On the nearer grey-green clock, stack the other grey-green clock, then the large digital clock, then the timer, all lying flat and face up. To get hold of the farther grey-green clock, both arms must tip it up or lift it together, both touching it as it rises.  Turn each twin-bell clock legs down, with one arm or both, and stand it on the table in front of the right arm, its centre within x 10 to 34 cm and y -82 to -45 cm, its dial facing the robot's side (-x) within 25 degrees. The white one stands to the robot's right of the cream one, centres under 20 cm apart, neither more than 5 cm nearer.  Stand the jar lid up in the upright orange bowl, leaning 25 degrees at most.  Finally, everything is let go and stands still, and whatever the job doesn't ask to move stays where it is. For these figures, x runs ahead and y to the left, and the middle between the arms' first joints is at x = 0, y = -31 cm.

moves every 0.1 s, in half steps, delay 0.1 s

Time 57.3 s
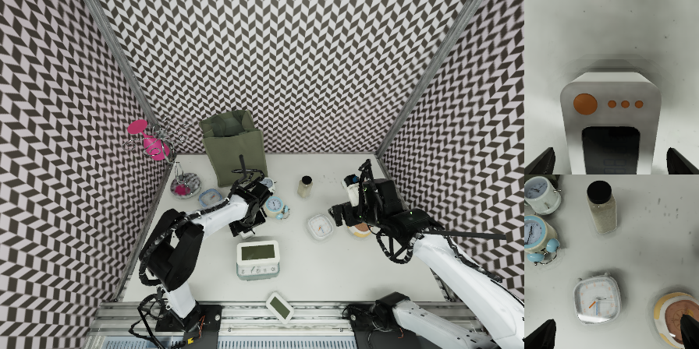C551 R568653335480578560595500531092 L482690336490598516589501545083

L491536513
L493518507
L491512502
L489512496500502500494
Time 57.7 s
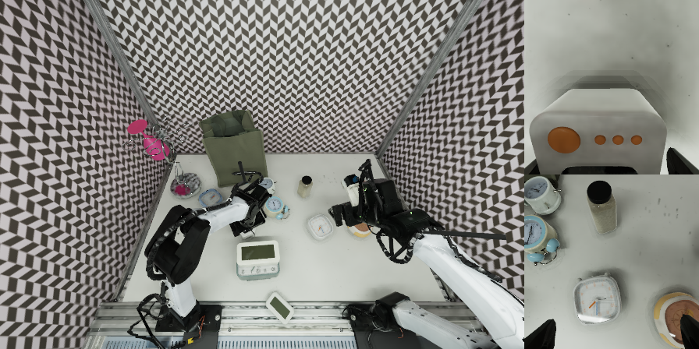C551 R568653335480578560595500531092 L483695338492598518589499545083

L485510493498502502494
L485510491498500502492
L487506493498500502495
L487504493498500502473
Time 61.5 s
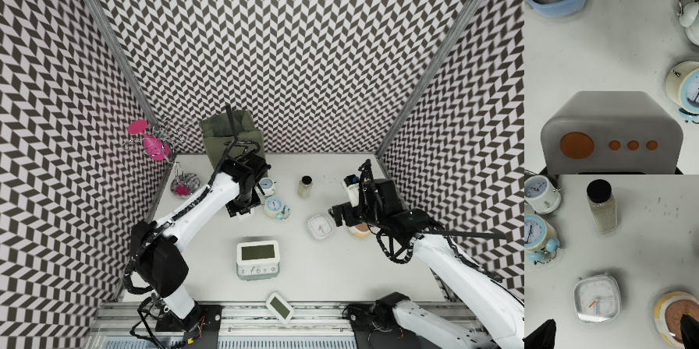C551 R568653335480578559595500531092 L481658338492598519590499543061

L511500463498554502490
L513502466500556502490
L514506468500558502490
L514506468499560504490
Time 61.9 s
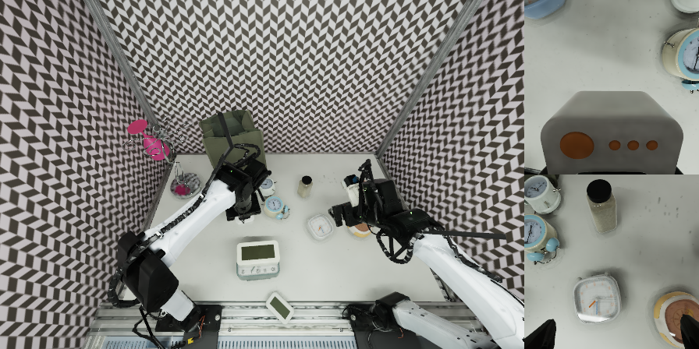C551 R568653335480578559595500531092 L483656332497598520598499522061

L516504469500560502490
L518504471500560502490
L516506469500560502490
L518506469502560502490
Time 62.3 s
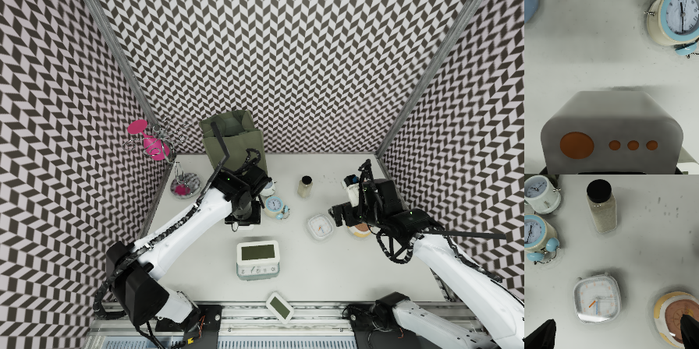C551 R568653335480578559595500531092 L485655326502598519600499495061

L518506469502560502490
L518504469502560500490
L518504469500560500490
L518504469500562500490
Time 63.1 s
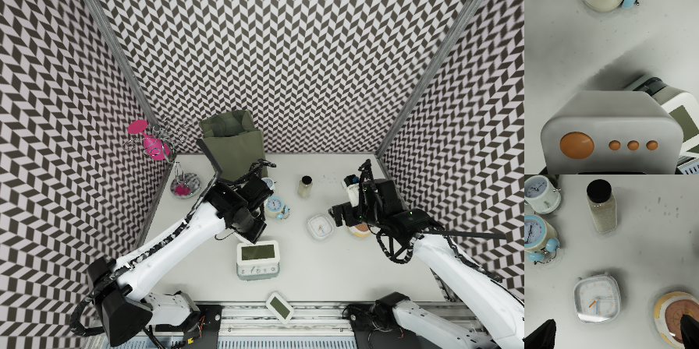C551 R568653335480578559595500531092 L489654316512598517582500443061

L514508462500560502490
L514508460498562502490
L514508460498560502490
L516508462498560502490
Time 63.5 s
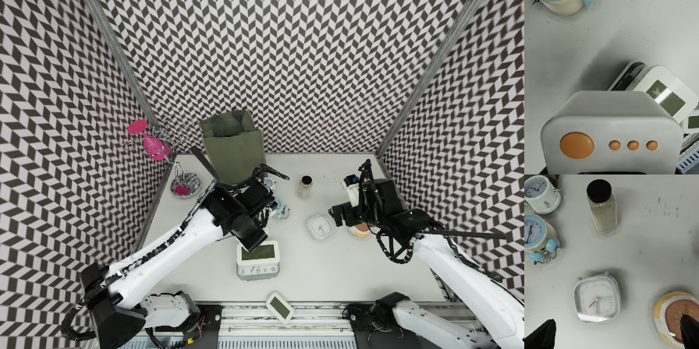C551 R568653335480578559595500531092 L491653310516598514564500423061

L514510460497558504490
L513518466497550504490
L510526471498542502490
L506536481498530502490
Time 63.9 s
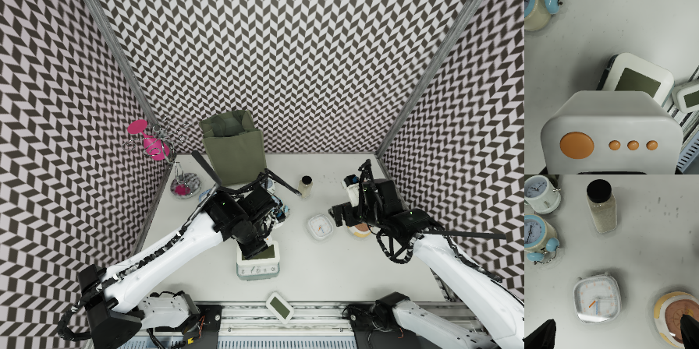C551 R568653335480578559595500531092 L493653305518598509544501410061

L506540491498520500490
L511538498499514496490
L514536503501510496490
L514524503501508494490
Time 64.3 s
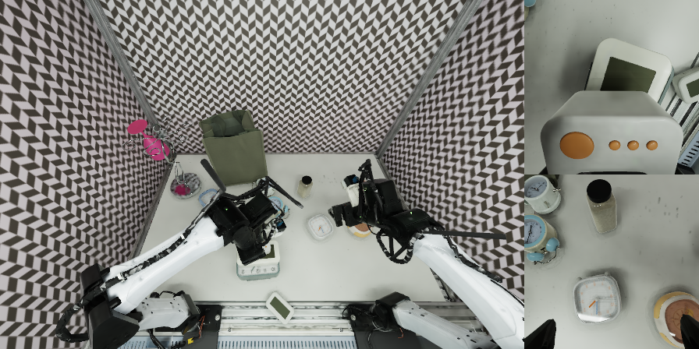C551 R568653335480578559595500531092 L492658303516599506536500407061

L513520505501506494490
L513520505501506494490
L512518502501506496490
L510522502499506496490
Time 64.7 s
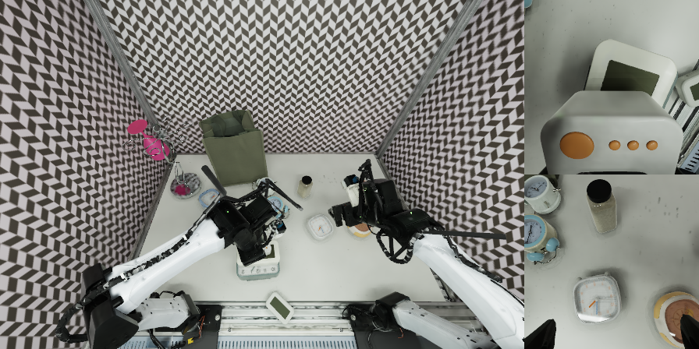C551 R568653335480578559595500531092 L492661303517598506536500407061

L510522502499504496490
L510520502499504496490
L510516502501504496490
L510508500501504496523
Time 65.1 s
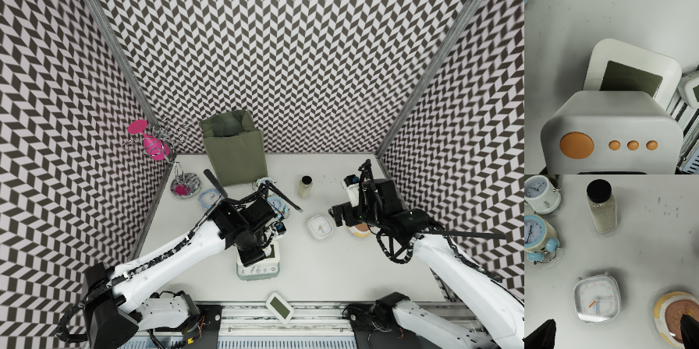C551 R568653335480578559595500531092 L493662303517598507535500406061

L508506500499504496523
L509504496498504498516
L509504496
L509504496
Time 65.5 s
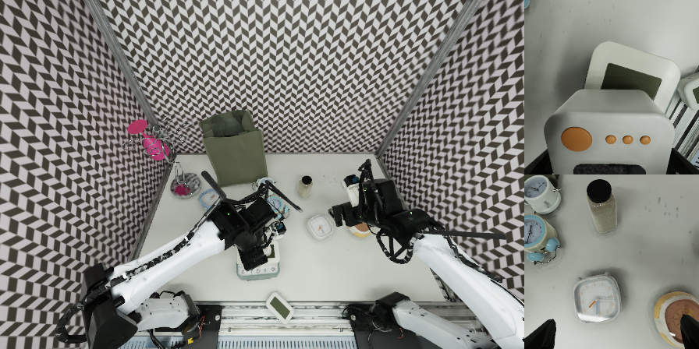C551 R568653335480578559595500531092 L493662303518598507535500406083

L507504497
L506504499
L506504499
L506504499
L506504499
L506504499
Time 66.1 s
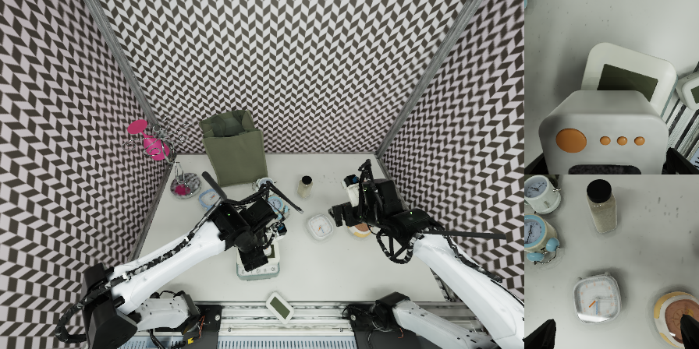C551 R568653335480578559595500531092 L493662302518598507534500406083

L504504501
L504504501
L504504501
L502504502
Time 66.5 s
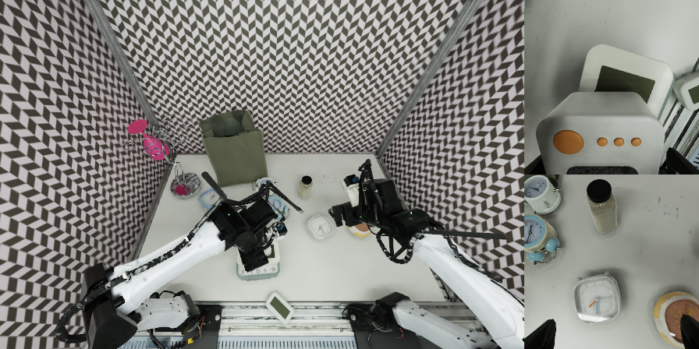C551 R568653335480578559595500531092 L494662302519598506534499406083

L502504500
hold
hold
hold
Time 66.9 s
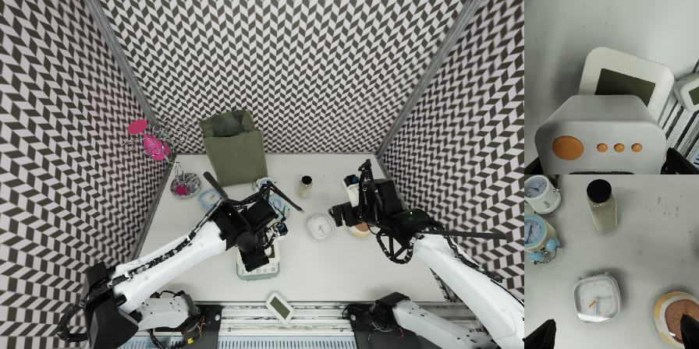C551 R568653335480578559595500531092 L494663302519598506534499406083

hold
R491512527504496501500 L496480499
R480522551506490501500 L494458499
R470532571506486501500 L492442498
R463534582509484504500 L486438499500496500500
R461526586513480507500 L476448495500494502500
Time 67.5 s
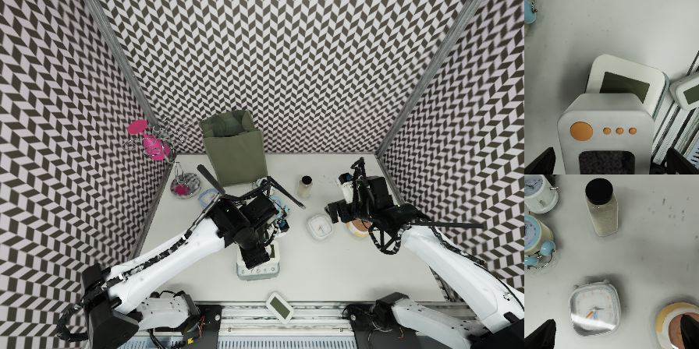C551 R567659341480579558594500534092 L495656303521598508533500406083

R458516590517480507500 L471454494497492504500
R458512592519480508500 L461464501500484502500
R452506597519480508500 L453470511502476498500
R454496599521480508500 L448478516505472497500
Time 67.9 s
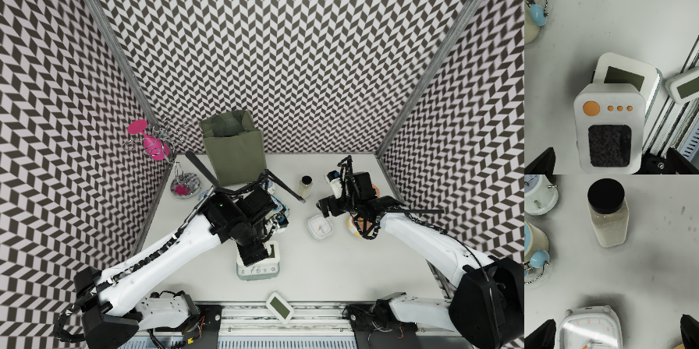C551 R562668352475579556591500541092 L493650303521598508535500406083

R453494603522480511500 L445482520507466493500
R454500599522480511500 L443490521509464494500
R455504595520480510500 L442498523509462496500
R466494571517484507500 L436500534511456494500
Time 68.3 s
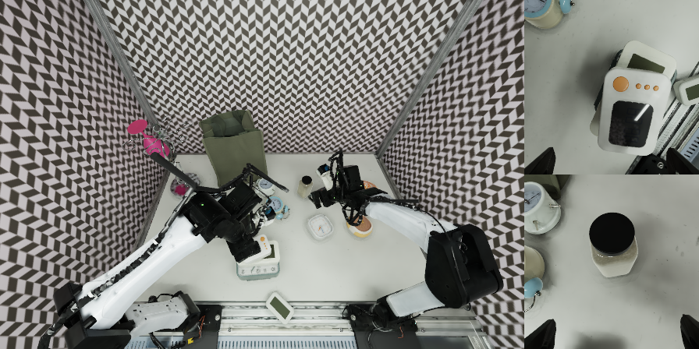C551 R557673364469576557588501548092 L486648306523596514548501412083

R477482546515488507500 L432500544514450491500
R484472528513492505500 L425500548516444489510
R488474522511494504500 L425498548519444487510
R490476518509496504500 L429496549521444488506
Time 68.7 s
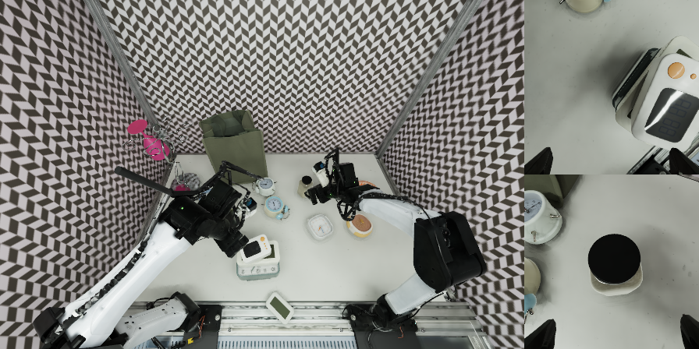C551 R555674369465574558586500551092 L476649311523595523566502425090

R490478518507496505500 L429498551521444488500
R491482515507496504500 L428496553521444488500
R494490509 L426496553521442488500
L450494539516458491500
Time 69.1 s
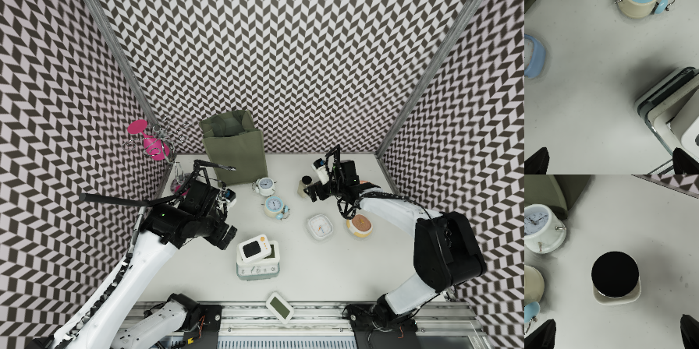C551 R553671372463571560585500553092 L466649318520591536584503446093

R500506500 L454494536516462491500
R500508498 L457494534516464493500
R500506498 L450496535516462493500
L462492525513470494500
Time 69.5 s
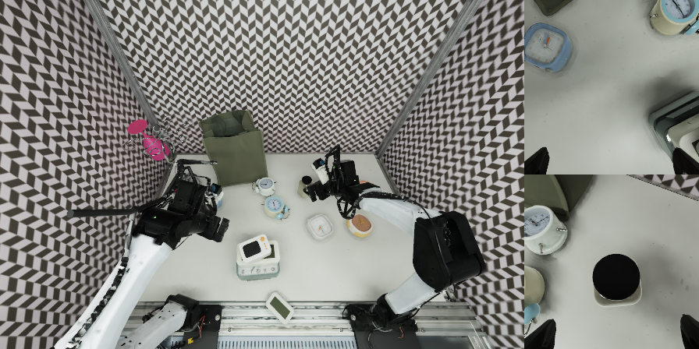C551 R553671372462570560585500553092 L458650323516588544593501463093

L467492524513474494500
L469492520511476494500
L468494520511476496500
L470494519511478496500
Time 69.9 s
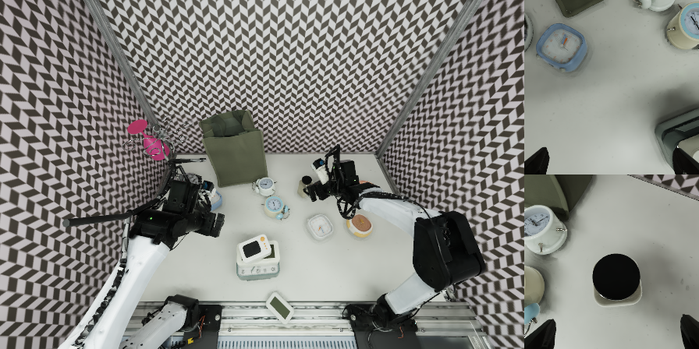C551 R553671372462570560585500553092 L455650325514587548596500471093

L472494517511478496500
L473494515509478496500
L473494515509478496500
L475494513509482498500
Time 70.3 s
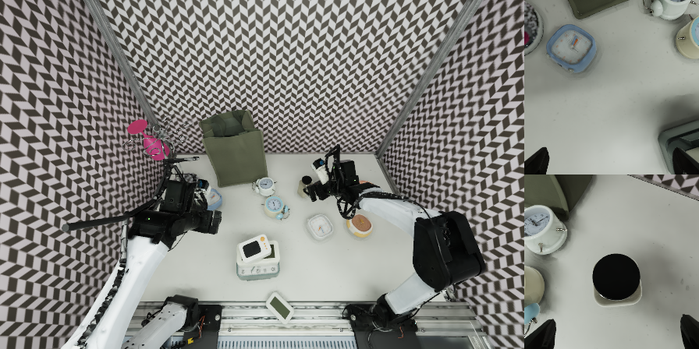C551 R553671372462570560585500553092 L453650327512586550597499477093

L480496510508486500500
L484494507506488499500
L486494507506490499500
L485494505506490499500
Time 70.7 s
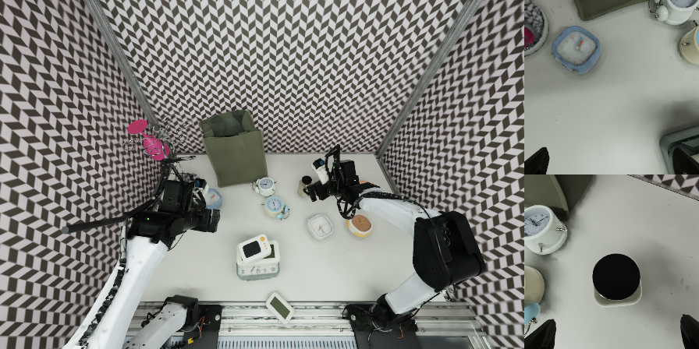C551 R553671372462570560585500553092 L452650328512585551598499480093

L487494506506490499500
L489496504506492501500
L493496503504494501500
L495498503
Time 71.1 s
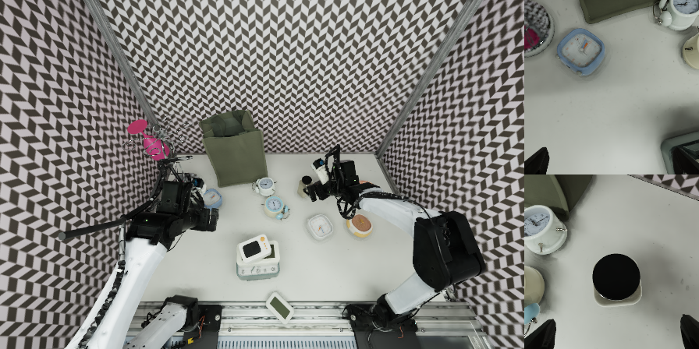C551 R553671372462570560585500553092 L450649329510584554599499483093

L498500502
hold
hold
hold
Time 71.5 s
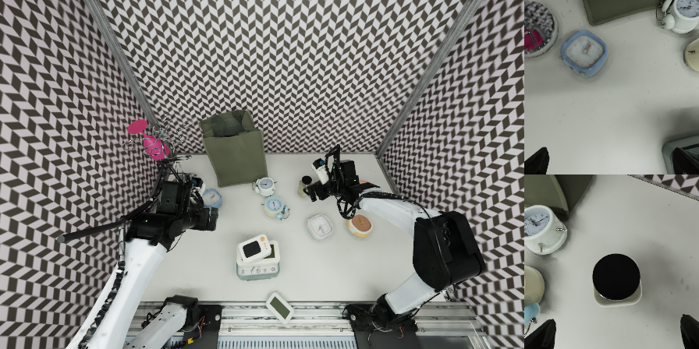C551 R553671372462570560585500553092 L450649329509583554599499485093

R493518517498494500500
R483534535498486500500
R472544548500486500500
R467536553504488503500
R464522550507490504500
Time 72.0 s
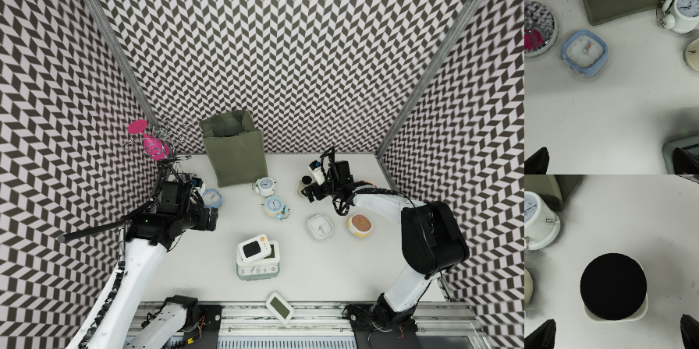C551 R552679375462574556583501556092 L450649329509583554599499485093

R461514553509492504500
R467504544509494504496
R470498531509494504500
R476490518507494504487
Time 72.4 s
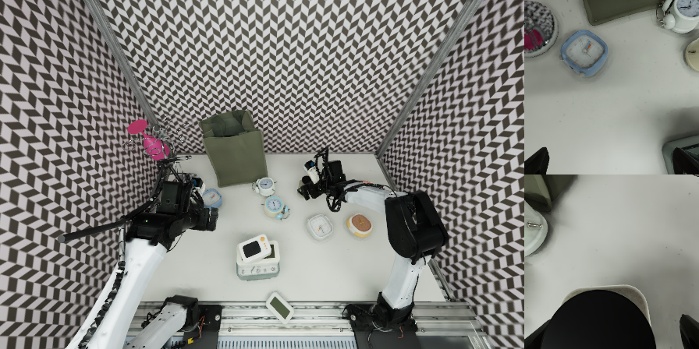C551 R549685381461573556582500557090 L450649329509583554599499485093

R481484515507496504489
R483482513506496503484
R484484509506496503489
R484484509504496503489
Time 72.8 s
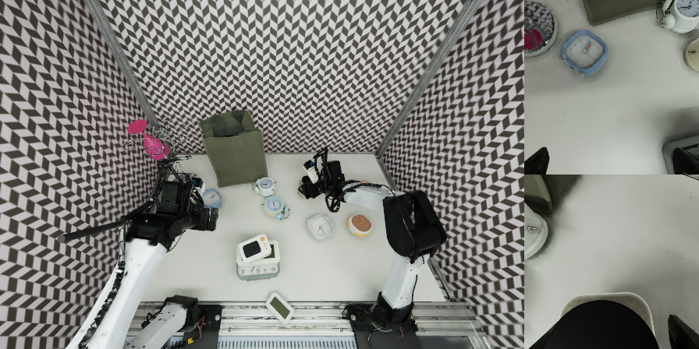C551 R549685382461573557582500557071 L450649329509583554599499485093

R486486507504496503495
R486484507504496503473
R487484506504496503476
R489484506504496503487
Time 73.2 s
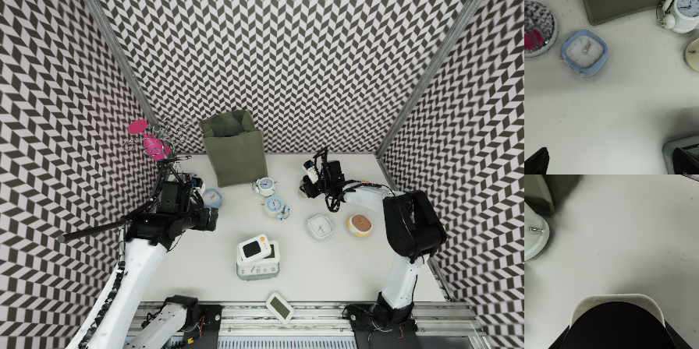C551 R548685382461572557582500557052 L450649329509583554599499485093

R489484506504496503487
R488472508504496503487
R488460508
R488438508
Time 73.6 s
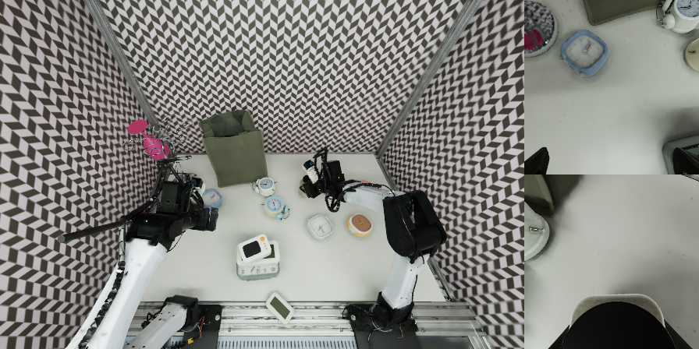C551 R548685382461573556582500557052 L450649329509583554599499485093

R488418510506496503490
R488398510507496504490
R488382508509496504490
R489392504511496504490
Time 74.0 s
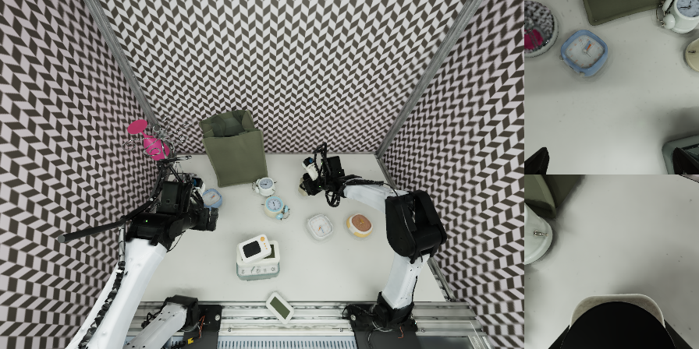C551 R548681383461575554582501557052 L450649329509583554599499485093

R489410502513496505490
R490434500511496504490
R489448502509496504490
R489450502509496504490
